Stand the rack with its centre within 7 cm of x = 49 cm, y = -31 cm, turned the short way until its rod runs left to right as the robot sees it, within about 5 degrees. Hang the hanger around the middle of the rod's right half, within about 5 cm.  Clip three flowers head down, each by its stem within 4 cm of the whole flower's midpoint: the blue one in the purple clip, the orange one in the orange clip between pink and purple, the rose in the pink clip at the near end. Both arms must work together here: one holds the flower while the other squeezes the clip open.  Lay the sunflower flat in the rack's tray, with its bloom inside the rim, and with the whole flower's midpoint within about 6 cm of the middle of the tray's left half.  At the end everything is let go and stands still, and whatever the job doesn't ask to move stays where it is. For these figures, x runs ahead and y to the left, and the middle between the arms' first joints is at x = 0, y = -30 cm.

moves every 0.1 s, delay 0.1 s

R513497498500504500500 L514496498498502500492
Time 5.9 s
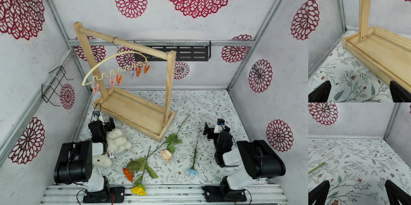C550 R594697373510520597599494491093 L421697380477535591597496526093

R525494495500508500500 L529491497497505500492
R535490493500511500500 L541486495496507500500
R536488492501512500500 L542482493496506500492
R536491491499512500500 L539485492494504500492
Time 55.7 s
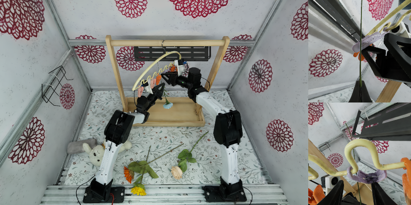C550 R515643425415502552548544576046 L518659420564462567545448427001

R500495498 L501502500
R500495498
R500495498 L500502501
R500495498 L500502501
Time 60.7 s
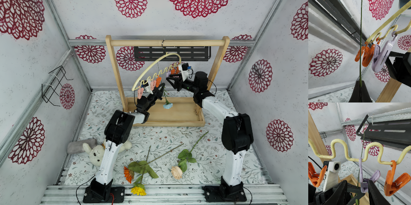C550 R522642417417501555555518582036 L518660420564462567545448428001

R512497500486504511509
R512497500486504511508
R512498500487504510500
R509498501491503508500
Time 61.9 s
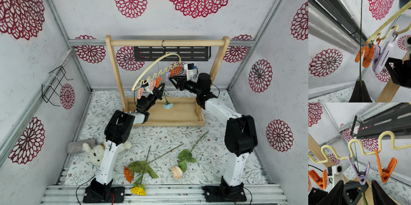C550 R527642416420501559554543572047 L518660420564462567545448428001

hold
hold
hold
hold
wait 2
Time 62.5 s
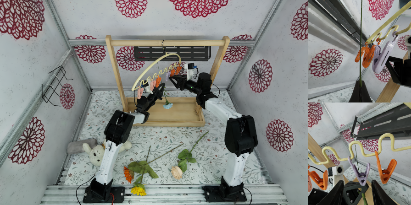C550 R527641416420501559554542573047 L518660420564462567545448428001

hold
R500502500
R500502500
R500502500
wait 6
R500502504500499499500 L503500499501502499500
R499502508501498499500 L505499498502505498500
R497503510 L507499498502507498500
R495508511 L509500496503509497500
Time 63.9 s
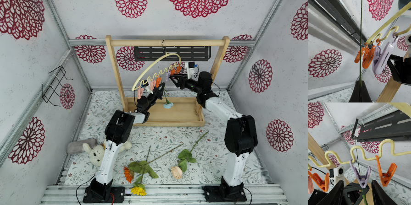C550 R527638417419499559553541574047 L518659421564461566544448427001

R491514511 L511499494503510497500
R488515511498498498500 L511499494503511497500
R486513511 L508499494503508498500
R486512510 L505498494502506499500
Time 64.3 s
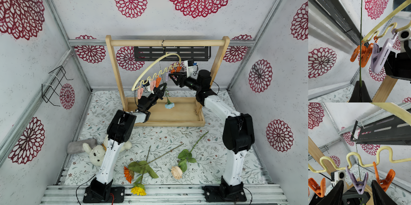C550 R526638420419499559553541574047 L521660421568458560536448423001

R485513508 L503499495502504499500
R487513505 L501499496501503500500
R488513505 L501499497
R488513507 L501500497
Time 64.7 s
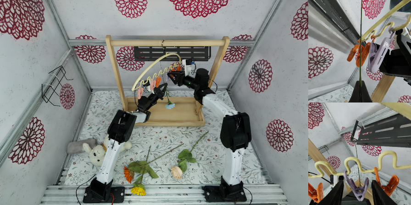C550 R524638422418499558552541575047 L522659420569457558533448421001

R487513508 L500500498
R486513508
R489514507
R492514506
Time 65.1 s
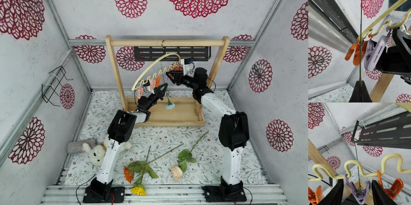C550 R522638423418499557552541575047 L522659419570456556532449420001

R494514505
R494513504
R494513504
R494513504
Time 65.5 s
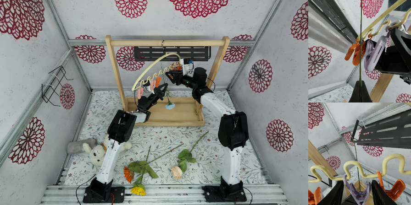C550 R521638423418499557552541575047 L522659419570456556532449420001

R495512504
R497508502
R499502501
R500498500
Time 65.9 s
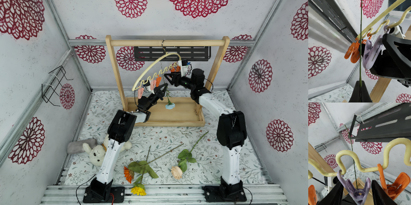C550 R520642424418501557553542574047 L522659419570456556532449420001

R500497500
R500498499
hold
hold
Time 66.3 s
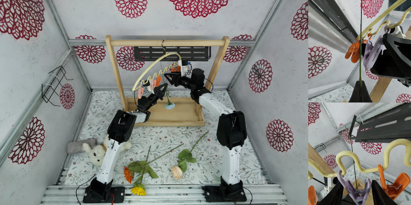C550 R520642424418501558553541574047 L522659419570456556532449420001

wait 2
R498498499500500500491
R497497499500500500491
R497497499507500496487
R497497498513500492492
R498497498518501488488
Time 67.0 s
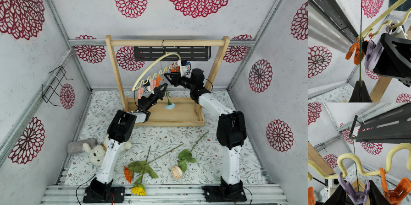C550 R519642424418501557553538576034 L522659419570456556532449420001

R500498498521501485492
R499499497523501483489
R499497497525500483492
R500497496520500486495
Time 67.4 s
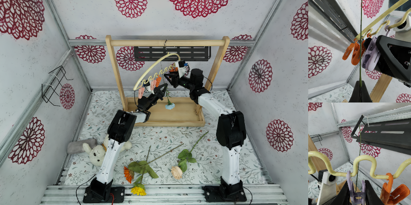C550 R518642424418501557557515581022 L522659419570456556532449420001

R500497497515500490500
R500497497510500493500
R500497496506500496500
R500498496504500498500
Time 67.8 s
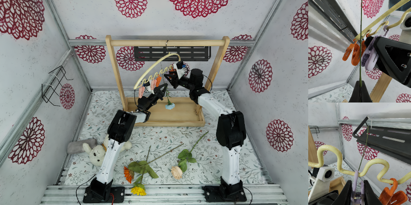C550 R518642424418501558558498582020 L522659419570456556532449420001

R500498496
R500498496
R500498496
R500498496
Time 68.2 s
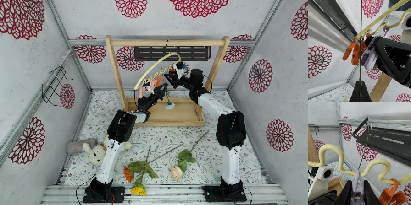C550 R518642424419501558558496581020 L522659419570456556532449420001

R500498496
R500498497
R499498498
R499498498
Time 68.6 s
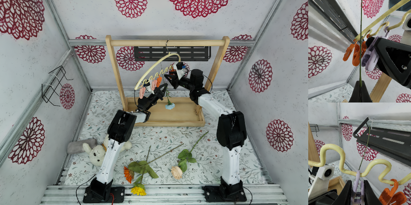C550 R518642423419501558558495581020 L522659419570456556532449420001

R499498498
R500498498
R500498499
R500498499
R500497500
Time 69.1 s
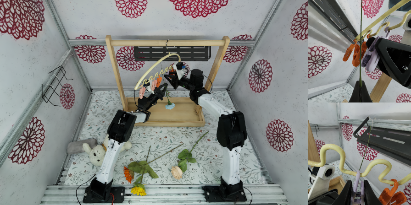C550 R518642423418501558558495581020 L522659419570457557532449421001

R500498500
R500497500
R500498500
R500498500
R500498500
R500498500
R500498500
R500498500
R500498500
R500498500 L502497502
R500498500 L503495503
R500498500 L505493503
R500498500 L507490501
R500498500 L509488499
R500498500 L510487497
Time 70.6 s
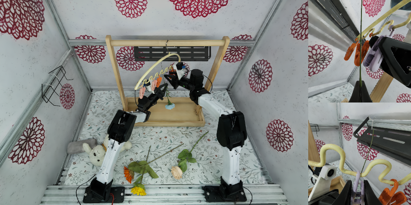C550 R518642423418501558558495582020 L522660420571458557533447422001

R500498500 L509487497503499498500
R500498500 L511485495503499498500
R500498500 L510484495503500498500
R500498500 L508485496503500499500
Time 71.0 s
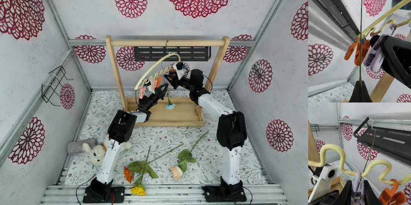C550 R518642423418501558558495582020 L523660420570459558533447422001

L505484497504500499500
R500498500 L504484497504499498500
L504483497504499498500
L504483497504499498500
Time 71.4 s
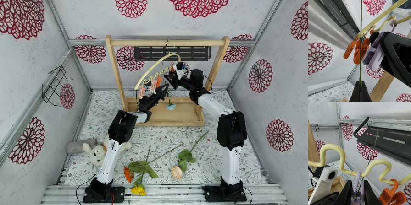C550 R518642423418501558558495582020 L524660420570459558533446422001

R500498500 L504485497504500498500
L503489497
L501493498
L500496499
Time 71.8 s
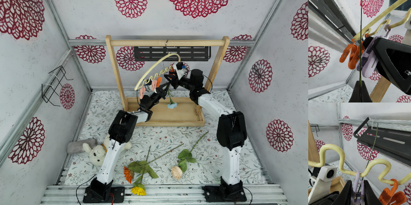C550 R518642423418501558558495582020 L525658420570457557532448421001

L499497499
L499497499
L500497499
L500497499
